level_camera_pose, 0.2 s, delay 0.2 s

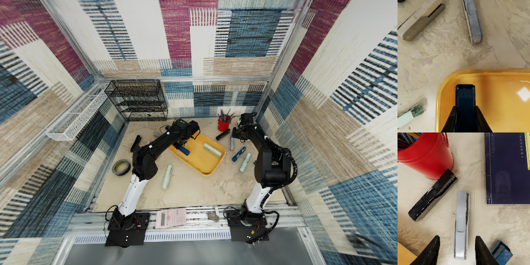R 253 681 523, -4 86 51, 97 15 -17, 43. L -157 675 451, -42 86 28, 61 5 79, 19. Camera 794, -1 78 63, 100 1 0
R563670381496586551597515483043 L461669363458586528561505579019

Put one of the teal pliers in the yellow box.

R563681387496586551597515482044 L461679362458587527561504579000
